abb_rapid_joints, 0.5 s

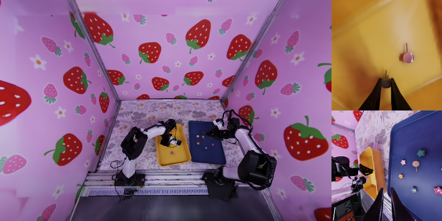R joints -17 78 53 -58 -48 -6, 266 -260 145, 31 67 -67, -1 -70 -71, 16. L joints -42 112 76 -53 13 69, 238 39 29, -15 -17 -97, -93 36 7, 19. Camera -105 60 889, 63 0 -78, -1 -100 0
T_ROB_R: MoveAbsJ [-16.8,78.2,53.4,-57.8,-48.0,-6.1], vmax, fine, tool0;
T_ROB_R: g_MoveTo 15.6;
T_ROB_L: MoveAbsJ [-42.0,112.2,76.0,-53.3,12.9,68.8], vmax, fine, tool0;
T_ROB_L: g_MoveTo 19.3;

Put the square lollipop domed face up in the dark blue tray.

T_ROB_R: g_MoveTo 15.5;
T_ROB_L: MoveAbsJ [-41.9,108.5,82.2,-59.9,13.0,68.9], vmax, fine, tool0;
T_ROB_L: g_MoveTo 15.4;
